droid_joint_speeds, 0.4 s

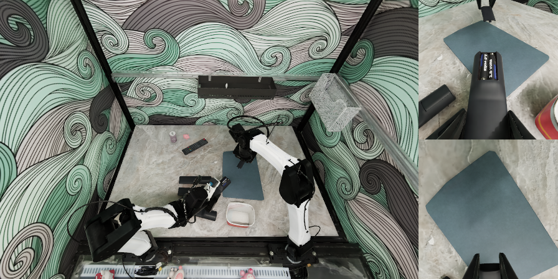R joints 28 122 108 -68 14 61, 409 -129 122, 25 -15 -96, -56 -83 -1, 23. L joints -54 80 23 26 -10 -5, 234 27 91, 63 -59 -51, -68 -73 0, 44. Camera -119 64 901, 64 -1 -77, 1 -100 2

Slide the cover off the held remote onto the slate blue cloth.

[-0.27, 0.21, 0.16, 0.20, -0.12, -0.71, 0.80, 0.00, 0.00, 0.00, 0.00, 0.00, 0.00, 1.00]
